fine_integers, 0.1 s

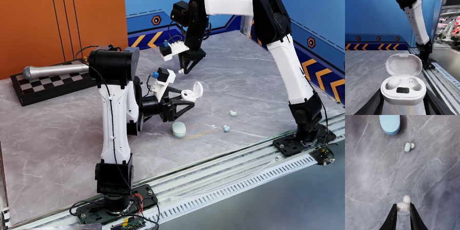R 406 -90 97, 6 22 -97, 100 0 6, 19. L 198 12 128, -13 -99 -1, -99 13 4, 57. Camera -623 446 790, 71 -34 -61, -42 -91 0
40609,-8984,9720,-21235,-21278,-3024,1926,19765,1248,12833,11433,-12451,10773,5731

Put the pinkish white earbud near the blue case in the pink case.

38018,-9352,12586,-20504,-23610,-2951,1452,19799,1380,11970,11226,-12722,10652,4636
